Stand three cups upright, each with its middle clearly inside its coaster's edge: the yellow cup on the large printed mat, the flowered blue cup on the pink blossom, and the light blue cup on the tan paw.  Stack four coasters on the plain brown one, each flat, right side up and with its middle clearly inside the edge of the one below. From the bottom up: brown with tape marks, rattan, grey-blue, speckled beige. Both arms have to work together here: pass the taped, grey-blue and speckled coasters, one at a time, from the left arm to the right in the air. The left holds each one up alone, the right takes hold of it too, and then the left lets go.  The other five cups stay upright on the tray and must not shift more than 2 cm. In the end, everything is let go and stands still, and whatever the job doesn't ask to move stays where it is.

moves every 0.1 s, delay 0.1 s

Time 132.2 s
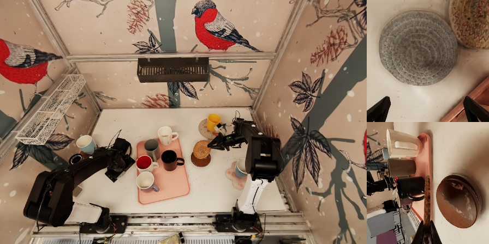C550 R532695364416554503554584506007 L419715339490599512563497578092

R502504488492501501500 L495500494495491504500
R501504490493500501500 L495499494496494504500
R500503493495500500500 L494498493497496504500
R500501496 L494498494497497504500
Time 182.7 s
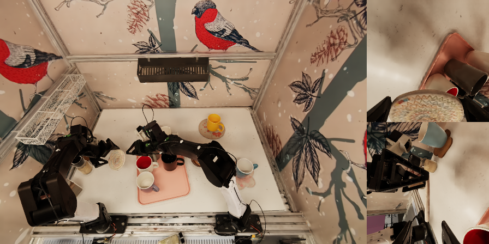C550 R431683348410542491536586536037 L410691351542587527566451557089

L499498502
R500502500 L498498502
R500502500 L498499502
hold
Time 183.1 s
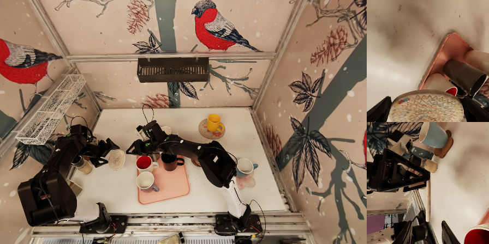C550 R431683348410542491536586537037 L410691351542586527566450556089

hold
R500502499
R500502500
hold
hold
R500502499
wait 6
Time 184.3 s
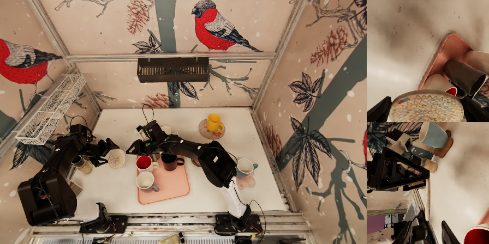C550 R431683348410542491536586536037 L410691352542586527566450556089

hold
R494504499
R488507499
R484509499
R483512501
R485518504
R487520506499502498500
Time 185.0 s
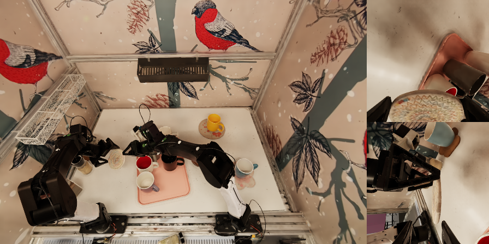C550 R428681345409541489534586537037 L410691352542586527566450556089

R488518507500503498500
R488516507501503499500
R488515506
R488515507
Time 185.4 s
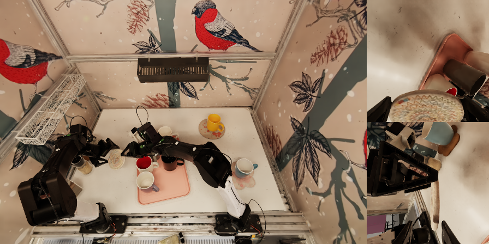C550 R425683345410542489535586537037 L410691352542587527566450556089

R490514508
R492512509
R494511508501502500495
R494510508501502500495
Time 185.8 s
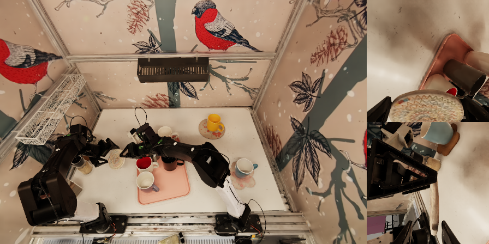C550 R424684345410542489536586536036 L410691352542587527566450556089

R495511508501502500493
R495512508501502499493
R496511507501502499493
R498506505501501500493
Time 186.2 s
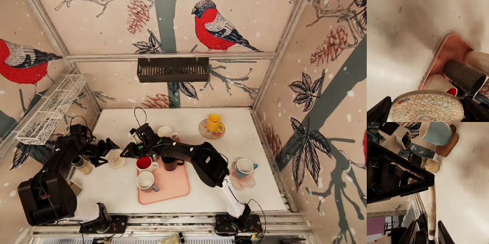C550 R423686346410543490537586536027 L410691352542587527566450556089

R499500503501501501493
R499496502501500501493
R500497501500500501493
R500498500500500500493
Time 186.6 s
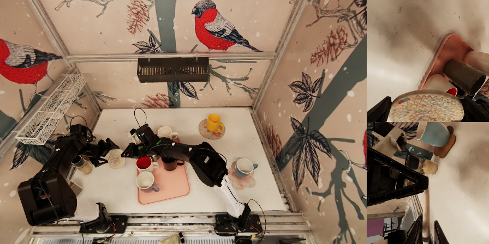C550 R422687347410543491537586536017 L410691352542587527566450556089

R501500500500500500494
R501500500500500500495
R501500500500500500495
R501500500500500500495
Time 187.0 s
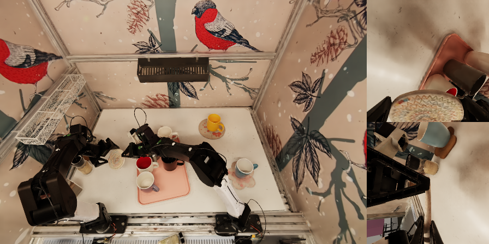C550 R422687347410542491537586537008 L410691352542587527566450556089

R501500499500500500495
R501500500500500500495
R501500499500500500495
R501500499500500500507
hold
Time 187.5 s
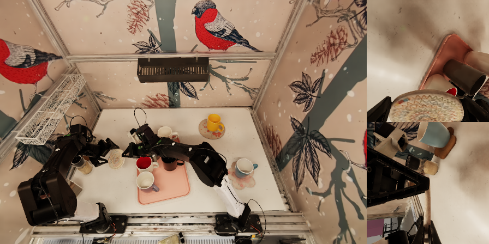C550 R422687347410542491537586537006 L410691352542587527566450556089

hold
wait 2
L500500499500500500514
hold
hold
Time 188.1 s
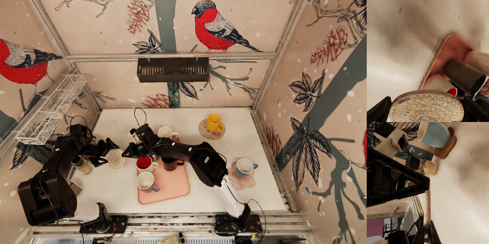C550 R422687347410542491537586537006 L410691352542587527566450556091

hold
R500498500
R500498500
R500498500
R500498500
R509492501 L494495502
R518486502 L488490504
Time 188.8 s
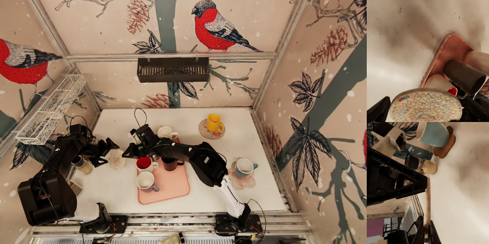C550 R423688347410543491537586536006 L409691351542587527566450556092

R531479503499501500500 L486488505
R539470505500502501500 L488488505
R543467506499503502500 L492491501
R545474504498506501500 L496494500
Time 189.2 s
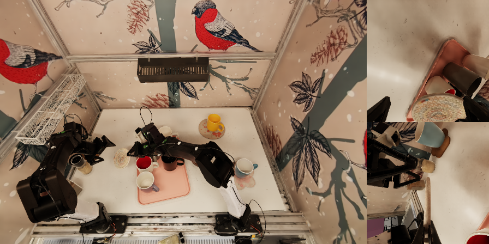C550 R431684348410543494539585535006 L405688353540587528566451557092

R545484500496508500500 L499497500
R545491499494510500500 L502498500
R532492502496509501500 L502498502
R531489507497511502500 L502498502
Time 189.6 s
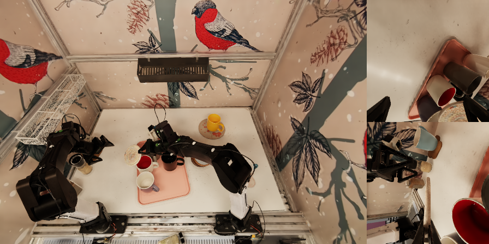C550 R446680347410544500542586528006 L404687352541587527566451557092

R534487509497513502500 L502498503
R541487508496515502500 L502498502
R532487509497512502500 L502498502
R532487509498513502500 L501499501
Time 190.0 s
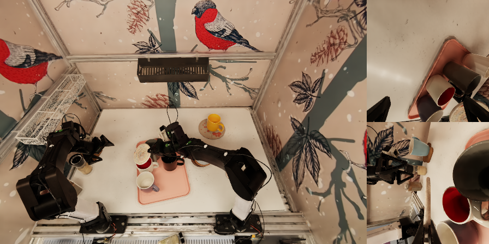C550 R458678348411545509545587519006 L404687353541587527566451557092

R534490509497513501500
R543493508495515500500
R533492508496512501500
R534494507495513500500
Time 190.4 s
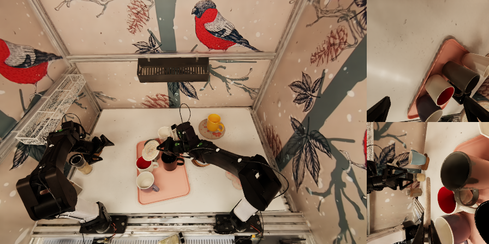C550 R469674351412543520546588512006 L404686353542587527566450556092

R536499504494513499500
R544501504492515498500
R536501505493512499500
R536503505493513499500
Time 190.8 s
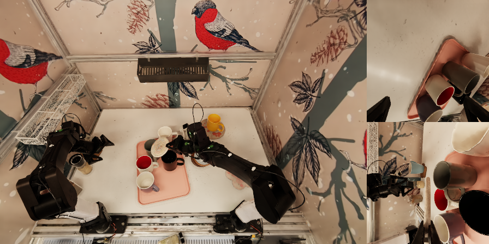C550 R480671352415543530546589503006 L404686353542587527566450556092

R538508503492513498500
R545511503491515498500
R536508503492512498500
R534512503492512498500
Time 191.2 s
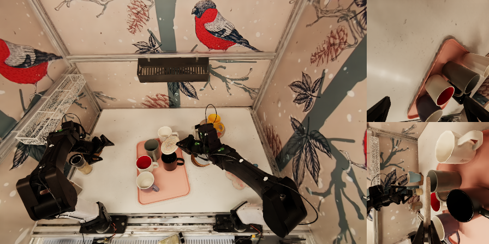C550 R492671354420544540545589494006 L404686353542587527566450556092

R535518502492513498500
R543525502490516498500
R534519502492513499500
R531520503493512499500
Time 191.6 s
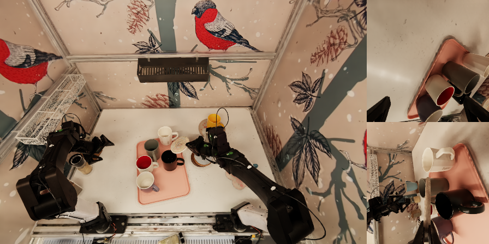C550 R504675355426546549544588483006 L404686353542587527566450556092

R531524503493513499500
R537530503492515499500
R528522503494512500500
R525518505496511501500
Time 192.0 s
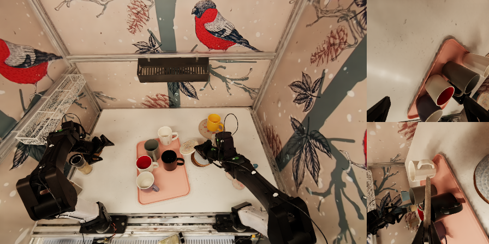C550 R514682355434551555542586471006 L404686353542587527566450556092

R522515506498510501500
R523516506498510501500
R520513505498509500500
R516509505499507501500
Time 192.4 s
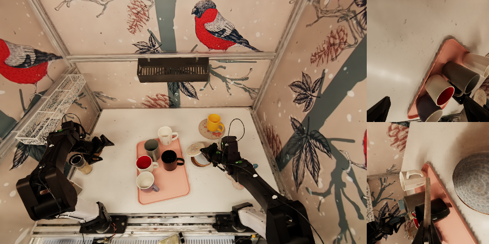C550 R522688355440554559539584463006 L404686353542587527566450556092

R512505505500505501500
R510505505500505501500
R508505504500504501500
R508505503499504500500
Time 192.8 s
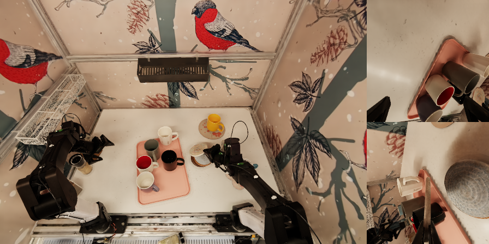C550 R525691356443554562537584461006 L404686353542587527566450556092

R509506503499504500500
R509505503499504500500
R509506503499504500500
R507504503499503500500
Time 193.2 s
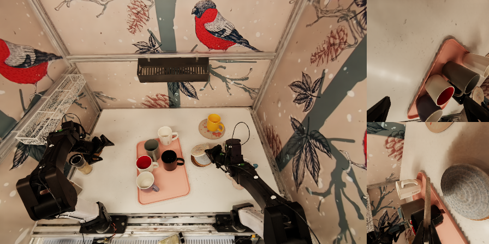C550 R527692356445555563536584459006 L404686353542587527566450556092

R504502503
R503501502
R502501502
R502501502
R502501502
R502501502
R501502501
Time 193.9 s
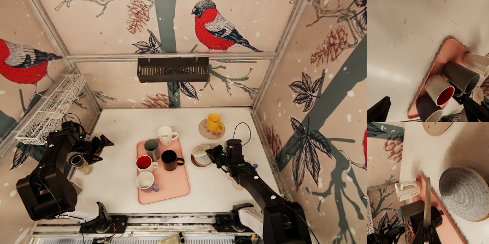C550 R529693356446555564535584458006 L404686353542587527566450556092

R500502501
R500502500
R500502500
R500503500
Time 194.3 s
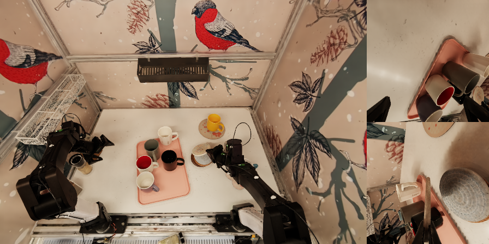C550 R529692357446554564535584458006 L404686353542587527566450556092

R500503500
hold
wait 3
R502506498
R503512497
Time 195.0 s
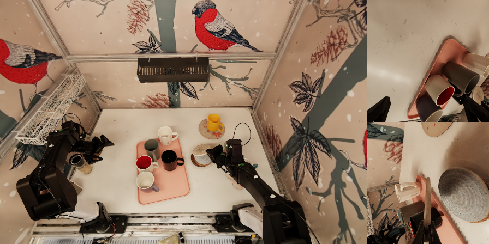C550 R529693357446555564535584457006 L404686353542587527566450556092

R503514497
R502512498
R500507500
R498505501503498501500
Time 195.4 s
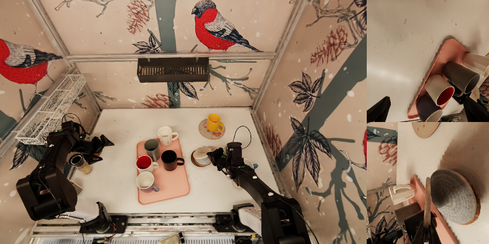C550 R531699356448557564534582455006 L404686353542587527566450556092

R496502501503497501500
R496499501503497501500
R497498500502498501500
R497498499
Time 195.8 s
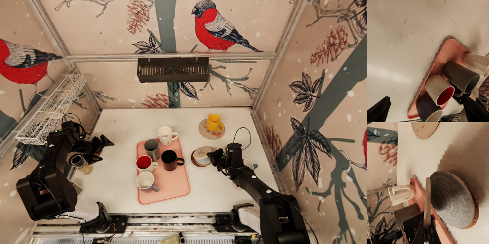C550 R531700356447555565534583456006 L404686353542587527566450556092

R499499497501498500518
R500499495501498500518
R502500494501498500530
R502499493501498500519
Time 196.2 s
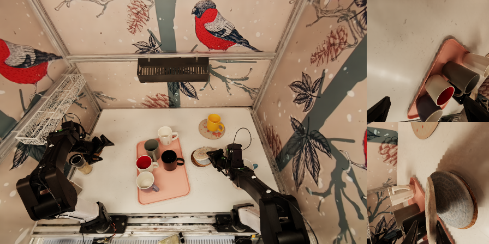C550 R531701356447555565534583456027 L404686353542587527566450556092

R502498493501498500528
R502498492501498500519
R503500491500498500525
R503501490499498500516
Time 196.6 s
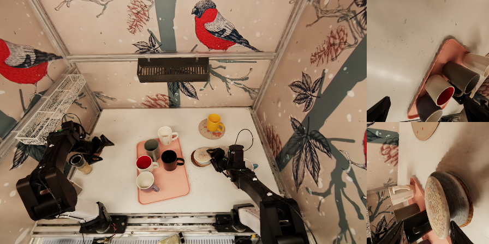C550 R533700355448554566533584457062 L404686353542587527566450556092

R501501491499497500509
R499502492498497500500
R498499487498497500500
R497495482498498500500
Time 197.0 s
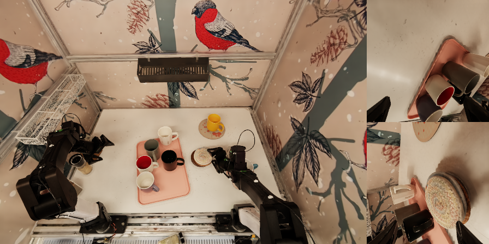C550 R534700354447553566533585458074 L404686353542587527566450556092

R500488481
R502484483497498500500
R502479486495498499500
R501468490495498499500
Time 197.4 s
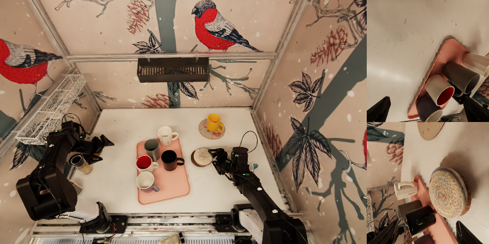C550 R534695350447552567533585460074 L404686353542587527566450556092

R499465493497498500500
R499471493497498500500
R499488491495498500500
R499496491495498500500
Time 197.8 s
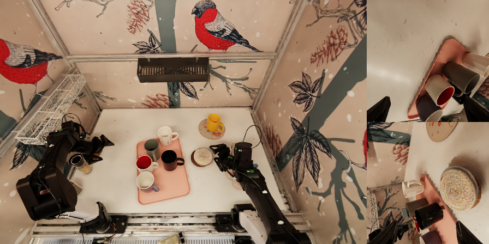C550 R535686350447552567533585460074 L404686353542587527566450556092

R498497493497498500500
R498494495
R498493497
R498492497
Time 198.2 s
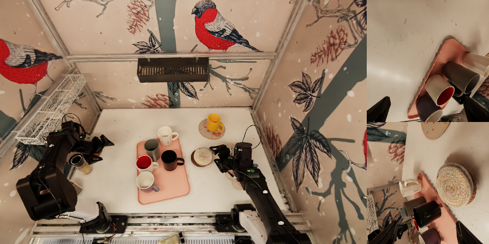C550 R535687349447555565533584457074 L404686353542587527566450556092

R498492498
R499494499
R499498499
hold
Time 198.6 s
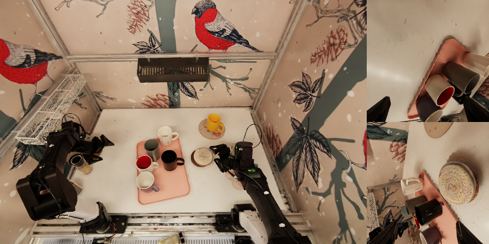C550 R534685348446554564534584458074 L404686353542587527566450556092

hold
hold
hold
hold
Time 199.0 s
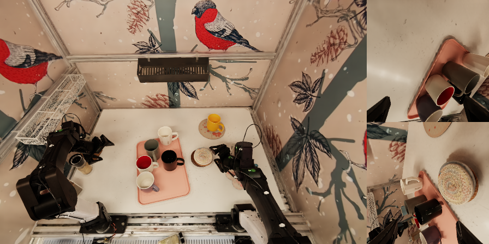C550 R534685348446554564534584457074 L404686353542587527566450556092

hold
hold
hold
hold
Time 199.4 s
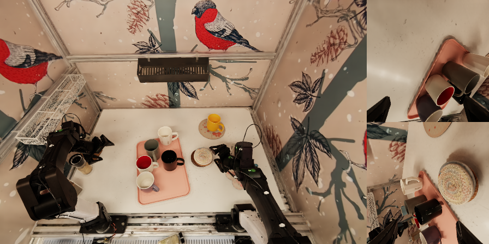C550 R534685348446554564534584457074 L404686353542587527566450556092

hold
hold
hold
hold
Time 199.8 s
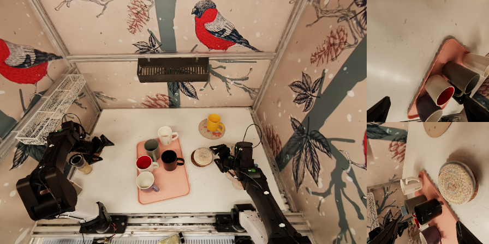C550 R534685348446554564534584457074 L404686353542587527566450556092

hold
hold
hold
hold
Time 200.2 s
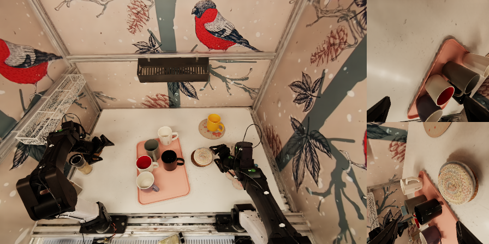C550 R534685348446554564534584457074 L404686353542587527566450556092

done
